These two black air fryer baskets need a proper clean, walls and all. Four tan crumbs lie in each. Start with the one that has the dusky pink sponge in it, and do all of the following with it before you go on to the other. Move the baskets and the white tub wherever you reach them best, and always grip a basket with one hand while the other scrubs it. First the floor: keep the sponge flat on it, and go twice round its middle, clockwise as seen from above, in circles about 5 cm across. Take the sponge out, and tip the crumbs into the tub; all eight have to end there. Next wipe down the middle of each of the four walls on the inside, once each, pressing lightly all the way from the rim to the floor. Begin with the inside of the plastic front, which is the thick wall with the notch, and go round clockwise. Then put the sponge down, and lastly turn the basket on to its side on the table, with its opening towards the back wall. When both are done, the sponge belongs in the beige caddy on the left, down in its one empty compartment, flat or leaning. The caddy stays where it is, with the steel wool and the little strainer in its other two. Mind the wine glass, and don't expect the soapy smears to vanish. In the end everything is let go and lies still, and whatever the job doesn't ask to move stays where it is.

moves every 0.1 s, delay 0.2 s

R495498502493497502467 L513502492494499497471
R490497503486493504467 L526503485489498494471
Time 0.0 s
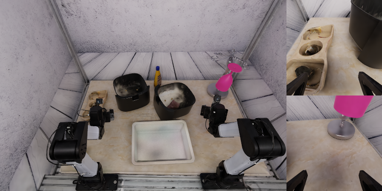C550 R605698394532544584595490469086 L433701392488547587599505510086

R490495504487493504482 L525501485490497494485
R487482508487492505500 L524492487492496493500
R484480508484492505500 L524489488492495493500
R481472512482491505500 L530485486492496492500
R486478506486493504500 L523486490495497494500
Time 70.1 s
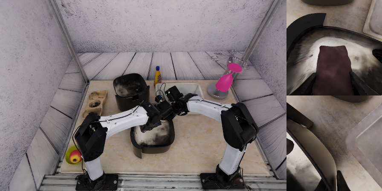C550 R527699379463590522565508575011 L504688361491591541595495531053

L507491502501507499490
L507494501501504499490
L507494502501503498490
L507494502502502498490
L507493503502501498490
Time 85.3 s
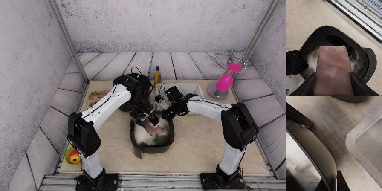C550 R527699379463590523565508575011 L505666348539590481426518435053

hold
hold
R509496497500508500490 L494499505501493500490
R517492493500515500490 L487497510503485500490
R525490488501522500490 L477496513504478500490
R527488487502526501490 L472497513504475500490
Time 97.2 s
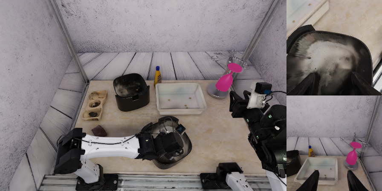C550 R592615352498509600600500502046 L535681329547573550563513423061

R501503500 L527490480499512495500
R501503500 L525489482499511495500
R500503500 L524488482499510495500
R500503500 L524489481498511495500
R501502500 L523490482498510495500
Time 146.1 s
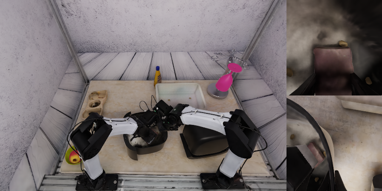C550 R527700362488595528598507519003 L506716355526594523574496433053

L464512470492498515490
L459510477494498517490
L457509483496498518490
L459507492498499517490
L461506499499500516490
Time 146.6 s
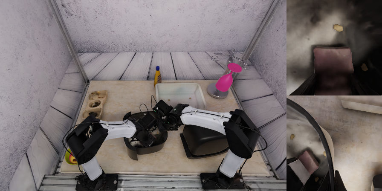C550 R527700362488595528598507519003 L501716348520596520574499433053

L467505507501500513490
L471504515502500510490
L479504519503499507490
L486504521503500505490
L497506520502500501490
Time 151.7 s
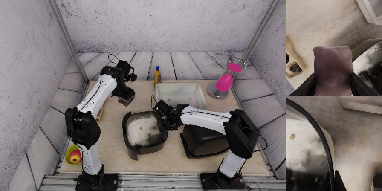C550 R526700362488595528598507519003 L473668389508596527586507449053

L492517539504502495490
L493514535505501496490
R499492500 L494517533505502495490
R498484500500500501498 L495519531505502495490
R497476501501500502498 L493526533505503495490
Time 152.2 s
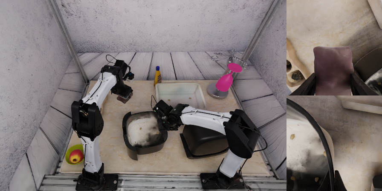C550 R526700362488595528598507519003 L469676400509596526587506450053

R497475501 L494525527503502496490
R490464504503499506498 L493530525503503496490
R484454507505497510498 L494532524503503496490
R478443510507496513498 L492537526503503495490
R477447509506497514497 L493531522502502496490
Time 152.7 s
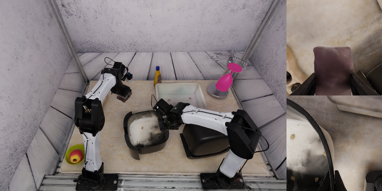C550 R529696362492595530598502520004 L466687410511595529587505451053

R477444512509496514497 L493531521503502496490
R479444514510494513498 L494531520503503496490
R481442516512492512497 L494536520503503495490
R483449513510494512497 L494530517503503496490
R486446516512494512497 L495530512502502496490
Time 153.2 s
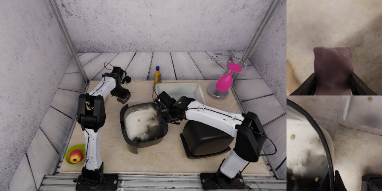C550 R525683366484591538596506527004 L463699416512595529587504451053

R489443521514495512497 L497527510503502497490
R490437527517495512497 L498529510503502497490
R489443524514497513497 L498525508502502497490
R491441526516497513497 L498522504501502497490
R492439529517497514497 L498519502501502497490
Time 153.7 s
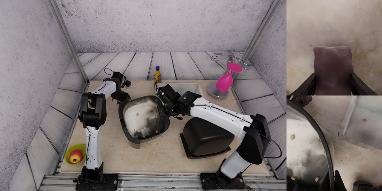C550 R525671372479585548593502537004 L462712418513595529587503451053

R493435533520497514497 L498519499500502497490
R491438530518498515497 L499516500500502497490
R491434532520499515497 L498512501500502497490
R492431534521498515497 L499507502500502497490
R495427538523498515497 L499505502500502497490
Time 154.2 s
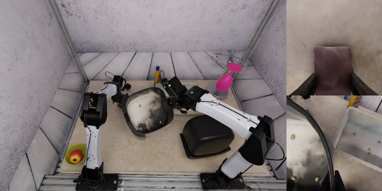C550 R529663379478580557591496541004 L462717418513595528587503451053

R495433533521499515497 L499504501500502497490
R497431534522500515497 L499504501500501497534
R498429534523500515497 L499503502501501497534
R500425537525500514497 L500502501501501498528
R496431530522500515497 L500503499
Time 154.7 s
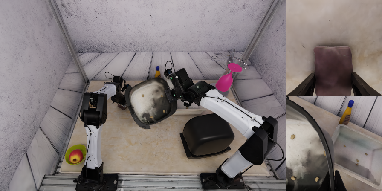C550 R534653390478570568590487542004 L461717418515595528587502450084

R492436524520501516497 L501503498
R494435526521501515497 L500501498
R500430531524501514497
R498433527521501515497
R502428533524502515497
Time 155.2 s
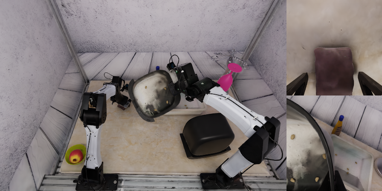C550 R537646397479562576588478542004 L461718418516595528586501449085

R497433527521502516497
R499430531524501514497 L500494499499500500500
R502428535526502512497 L500489497
R506426539528502511497 L499485496498500501500
R502434533524502512497 L500484498
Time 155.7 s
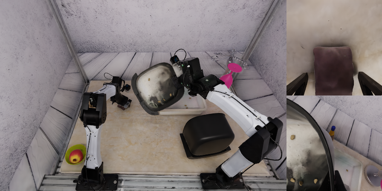C550 R542637404481552583587470539004 L461719417516595528586500449085

R502433534526502511497 L501477506506500498500
R503431536527502509497 L502471513513500495500
R504431536528502509497 L503468516517500494500
R507426538531503507497 L502465515521500492500
R506431529527503510497 L502466517519500493500
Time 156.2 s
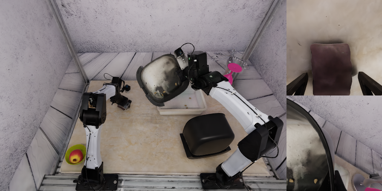C550 R548629413485541590585458533004 L461718416518594528586499449085

R508425530530503508497 L502468516521500492500
R503429522526502511497 L502471517517500494500
R502431520526502511497 L503473513515500494500
R505426521529503509497 L502471513518500492500
R512420525533504505497 L501471509522500490500
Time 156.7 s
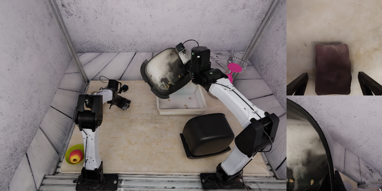C550 R552623420488530595581448527004 L461716417525588541586500449085

R511424523531504506497 L501472509520500492500
R509429516527503509497 L502470515517499494500
R509425512530503507497 L503467519520500492500
R506428508528502509497 L503469515517499493500
R507421510532503506497 L501471509519499491500
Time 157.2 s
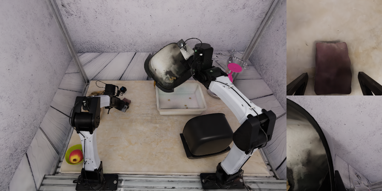C550 R556618426492520598576438519004 L460716416531581551586500449085

R506427508529502508497 L501470512517499493500
R509424505532503504497 L501469511521499491500
R513420502535503501497 L501466513525499489500
R511423500533503503497 L501467512522500491500
R511425493535503501497 L499472509522499490500
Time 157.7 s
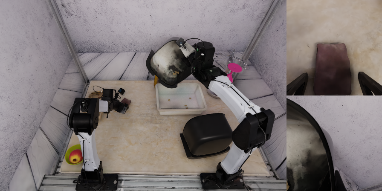C550 R557611429493508599568427511004 L460717414537570562586499449085

R510429487535503498497 L499474507524499489500
R510433479536503494497 L499478504519499491500
R510431469536503491497 L500477508515500494500
R511427468534502497497 L502475515512500496500
R513419468532502503497 L503480512509500497500
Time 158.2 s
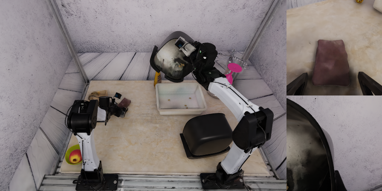C550 R558609430492493599553415498004 L459716412542555572587499450085

R514412469531501510497 L502486508506500497500
R513412470531501512497 L501488507504500498500
R513416471529500513497 L501491505503500498500
R512422473527500512497 L500494504
R511430475524500512497 L500495504
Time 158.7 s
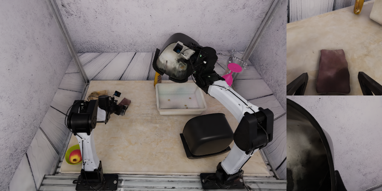C550 R558607429492488599547412493004 L460713414544550575586500450085

R510437469527501504498 L499496503
R508446465528502497497 L499497502
R506458460529504490497 L499498502
R503472459528506484498 L499498502
R500484461526507481497
